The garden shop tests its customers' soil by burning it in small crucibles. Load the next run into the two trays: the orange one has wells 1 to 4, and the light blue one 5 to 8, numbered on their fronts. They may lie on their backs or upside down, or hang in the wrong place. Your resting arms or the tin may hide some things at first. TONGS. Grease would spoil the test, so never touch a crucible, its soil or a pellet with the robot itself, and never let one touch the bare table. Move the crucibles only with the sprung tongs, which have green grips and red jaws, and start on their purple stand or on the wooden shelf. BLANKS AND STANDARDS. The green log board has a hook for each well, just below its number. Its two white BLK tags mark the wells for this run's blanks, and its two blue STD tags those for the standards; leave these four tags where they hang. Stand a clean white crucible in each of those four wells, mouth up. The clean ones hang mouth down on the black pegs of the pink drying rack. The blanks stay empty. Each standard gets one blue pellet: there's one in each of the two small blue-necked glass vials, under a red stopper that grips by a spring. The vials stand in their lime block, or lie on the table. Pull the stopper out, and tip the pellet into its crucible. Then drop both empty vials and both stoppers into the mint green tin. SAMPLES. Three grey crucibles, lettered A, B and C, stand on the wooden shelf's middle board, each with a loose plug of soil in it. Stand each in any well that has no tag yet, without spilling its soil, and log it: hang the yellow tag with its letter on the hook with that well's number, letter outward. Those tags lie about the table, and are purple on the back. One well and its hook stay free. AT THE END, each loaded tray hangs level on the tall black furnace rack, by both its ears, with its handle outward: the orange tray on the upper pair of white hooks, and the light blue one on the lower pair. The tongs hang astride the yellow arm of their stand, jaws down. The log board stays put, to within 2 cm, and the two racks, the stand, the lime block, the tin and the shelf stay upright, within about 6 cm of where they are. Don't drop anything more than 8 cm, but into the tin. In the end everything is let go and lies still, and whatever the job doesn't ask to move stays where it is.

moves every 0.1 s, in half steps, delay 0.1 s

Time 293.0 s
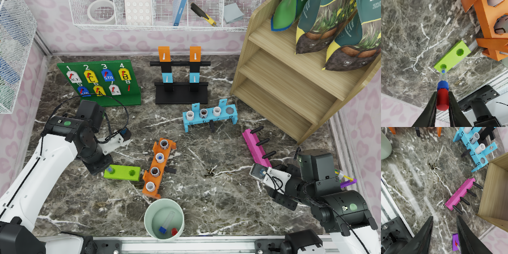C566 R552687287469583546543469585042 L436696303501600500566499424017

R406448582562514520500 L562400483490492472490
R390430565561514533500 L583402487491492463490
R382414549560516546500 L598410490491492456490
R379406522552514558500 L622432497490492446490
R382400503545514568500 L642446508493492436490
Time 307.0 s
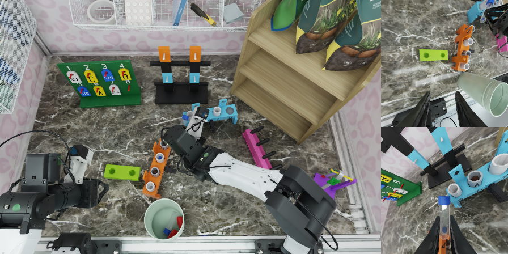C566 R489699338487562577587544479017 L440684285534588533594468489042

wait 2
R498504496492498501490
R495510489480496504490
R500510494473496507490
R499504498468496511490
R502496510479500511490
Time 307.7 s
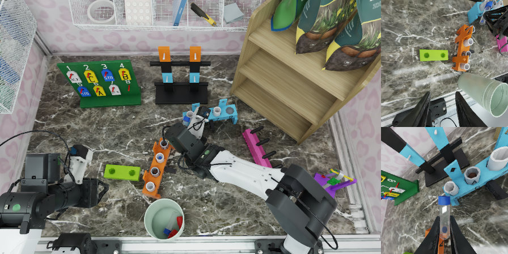C566 R490701338487568572586544475017 L440684286534588533594468490042

R503494514490502506490
R500498504494500502490
R494496500
R493496499
R493496499
R493496499
R493498499
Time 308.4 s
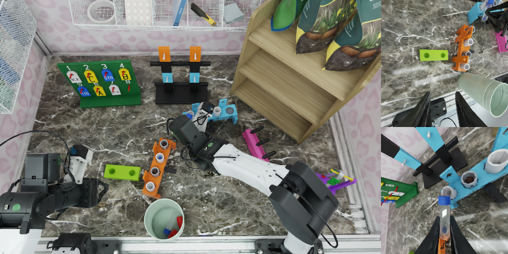C566 R492701341486571569584545471017 L440684286534588533594468490042

R493498499
R496498500
hold
hold
hold
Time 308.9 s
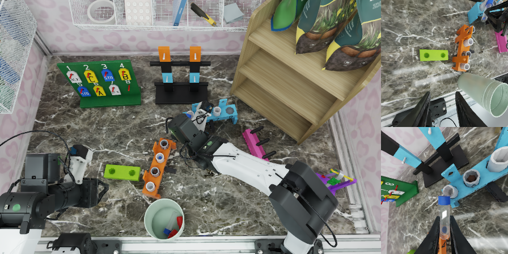C566 R491701340485572568584545471017 L440684286534588533594468490042

hold
R500498500496500502490
R501500497491500504490
R502500495489500505490
R501504493486500503490
R502504488483498505490
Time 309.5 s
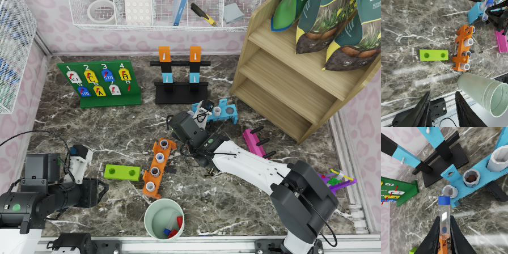C566 R491700341484574565584545469017 L440684286534588533594468490042

R501504487478498505490
R502504488474498506490
R502504488473498507490
R502504488473498507490
R503504486473498507490
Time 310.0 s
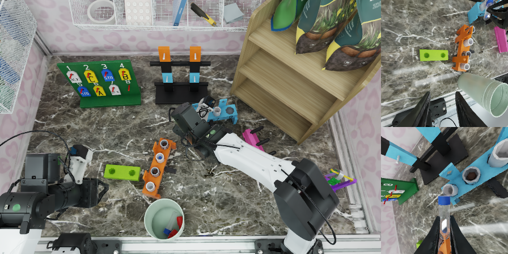C566 R491699341480580556581546463017 L440684286534588533594468490042

R501502487473498509490
R501502487473498509490
R500502489473498509490
R501500491477498507490
R499502487476496505490
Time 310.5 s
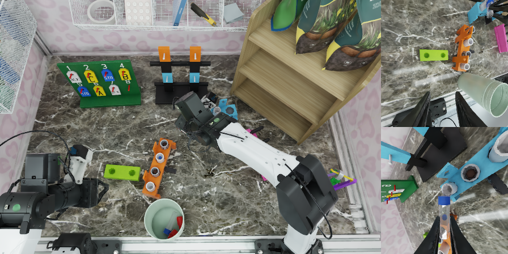C566 R491698341475586544578545457017 L440684286534588533594468490042

R499504483478496505490
R499502483473496507490
R503500486465498510490
R502494499474500511490
R501492508484500509490
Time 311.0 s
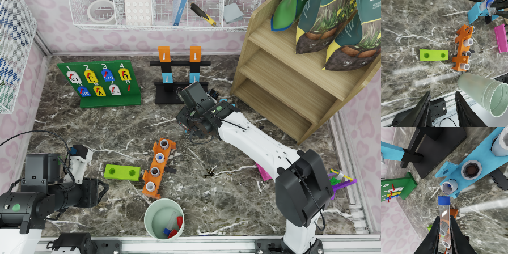C566 R491696342470590532576543451017 L440684286534588533594468490042

R499498498491498504490
R497502493494498502490
R498504490
R499504492
R499504492
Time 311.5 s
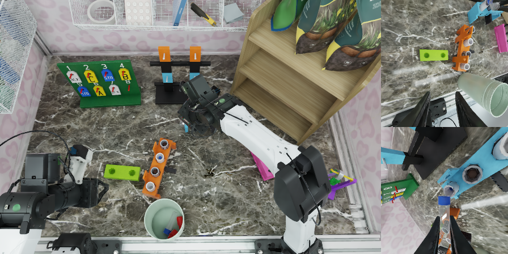C566 R491695343468590529574543448017 L440684286534588533594468490042

R500504494
R500504494
R500504494
R500504496
R500504496
R501504497
R501504497
R501504497
R501504497
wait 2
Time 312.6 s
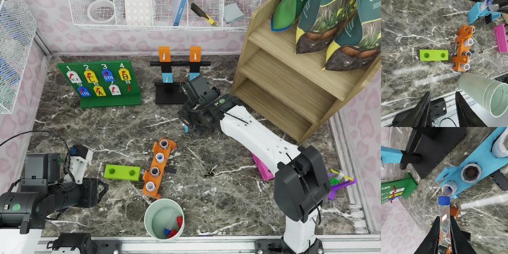C566 R492696343468591527574542448017 L440684286534588533594468490042

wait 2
R502486495497500499490
R506476489
R500456485498500496490
R497438482503500497490
R485438465508502492490
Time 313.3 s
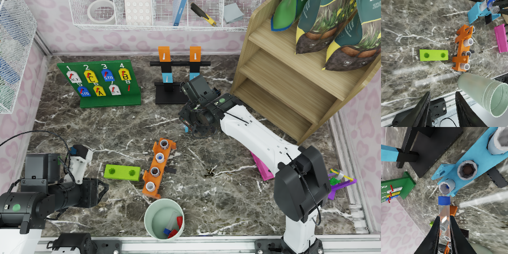C566 R492696341469592525575540447017 L440684286534588533594468490042

R476448447511500489490
R462450414512498488490
R456446393515496489490
R461446375518496491490
R467446373518496491490
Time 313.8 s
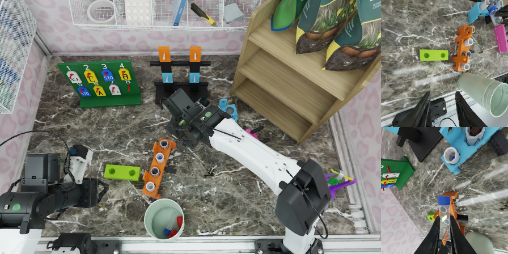C566 R483690325473593526580536453017 L440684286534588533594468490042

R479448377520496492490
R486448382521496493490
R498452386522496495490
R504450388523498497490
R514450393523498499490
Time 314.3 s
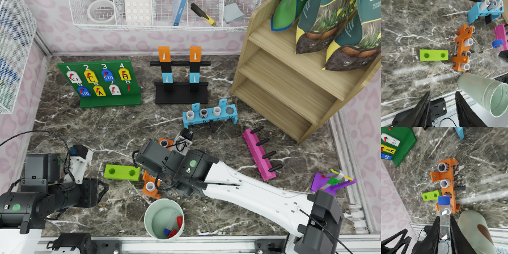C566 R475683296474591531586536465017 L440684286534588533594468490042

R517452395524498501490
R526454401525496503490
R529454408524496505490
R530458425520496507490
R525460440518496508490
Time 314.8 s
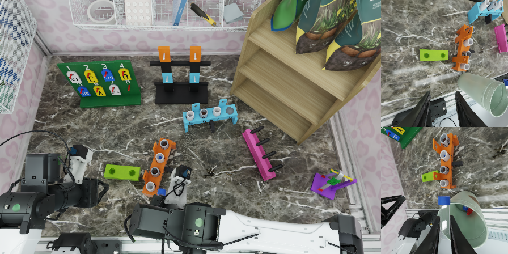C566 R476677270469588537589540479017 L440684286534588533594468490042

R511472463516500513490
R499486477513500516490
R500506494509502511490
R499514503505502507490
R500502506504502505490
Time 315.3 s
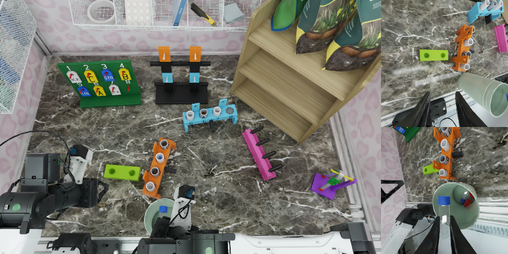C566 R478678261466585540589543484017 L440684286534588533594468490042

R500492506502502506490
R499486507502502506490
R500486506502502506490
R500486504502502506526
R500486504502502506526
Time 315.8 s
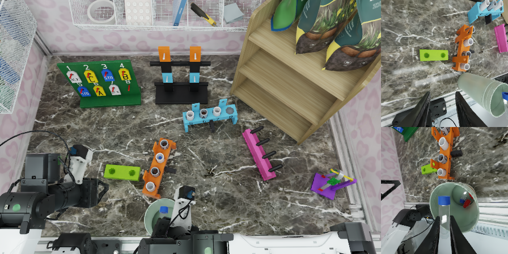C566 R478680261466585540589543484019 L440684286534588533594468490042

R500486504502502506521
R500486506
R502486504
R502488504
R502492504
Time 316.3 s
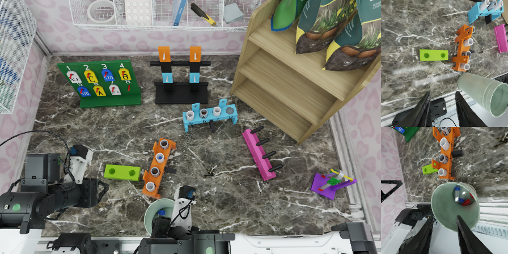C566 R478678261464585539588545484042 L440684286534588533594468490042

R502496506
R502500504
hold
R508482503502500495500
R514464503501498493500
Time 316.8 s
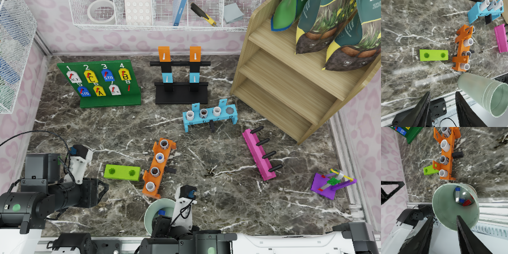C566 R478678262464584540588545483042 L440684286534588533594468490042

R532464509501496491500
R545474516500492489500
R576484531498490490500
R597488540496488491500
R596490543497486493500
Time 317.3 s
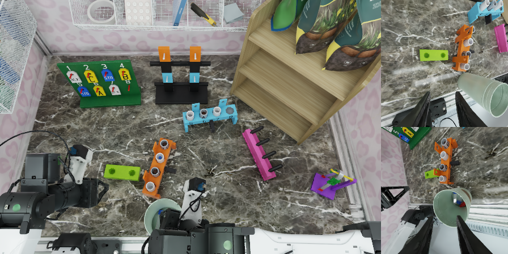C566 R485671266465584541588545484042 L440684286534588533594468490042

R580488541500484496500
R534496551510482498500
R499506561520480501500
R473526587533478495500
R462540607544476491500
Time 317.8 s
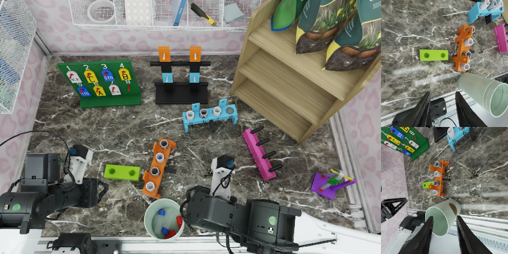C566 R499668278464582545588546486042 L440684286534588533594468490042

R469548625552478485500
R479554637556478479500
R501554638557480474500
R515548637556482473500
R529542622551486470495
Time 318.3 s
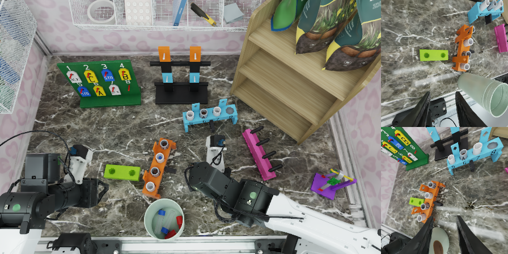C566 R501684302472572564594533504042 L440684286534588533594468490042

R536538608546488470495
R532530597541488474500
R527528593538490476500
R514534596534492477500
R505542602530492479500
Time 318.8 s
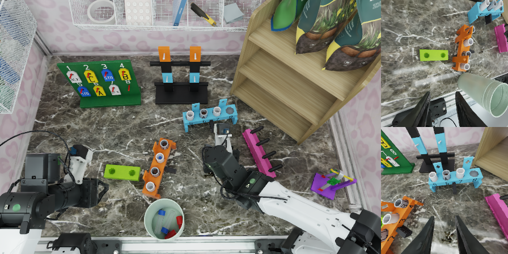C566 R512696320483562577598513511038 L440684286534588533594468490042

R497546598525494483500
R495542593521494487500
R493534561512494493500
R491528536505496496500
R483506522504494500500
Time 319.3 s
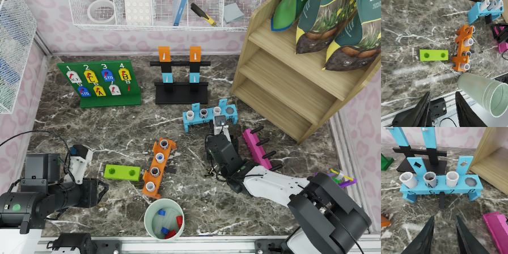C566 R518711335493557582599497511038 L440684286534588533594468490042

R481498517505494502500
R483494516503494503500
R483496516503494503500
R484496513503496503500
R484496513503496503500
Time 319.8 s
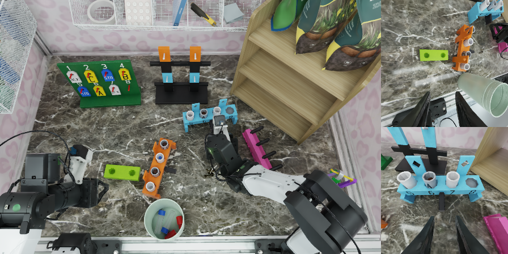C566 R517711336493556582599496512038 L440684286534588533594468490042

R485498511
R488498507
R493498503
R496500500
hold
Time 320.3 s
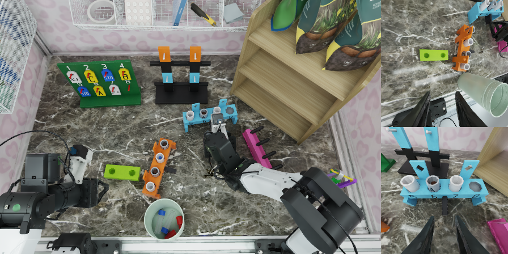C566 R515711338491555583599497513037 L440684286534588533594468490042

hold
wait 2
R495504515501498502500
R490508528502496504500
R486516540
R483520544
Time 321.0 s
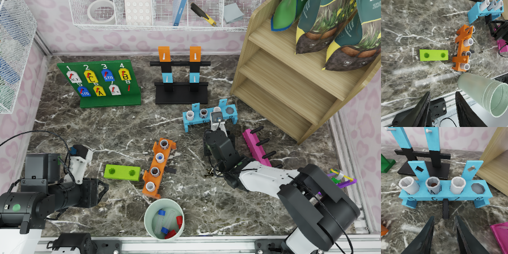C566 R515712340490555583599498514037 L440684286534588533594468490042

R491520536500500500500
R502520525499502498500
R505512513
R505506507
hold
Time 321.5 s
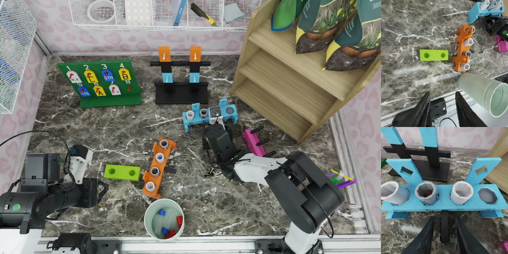C566 R514716346491556582599497513037 L440684286534588533594468490042

hold
hold
R500500500500500500463
R500500500500500500463
R500500500500500500484
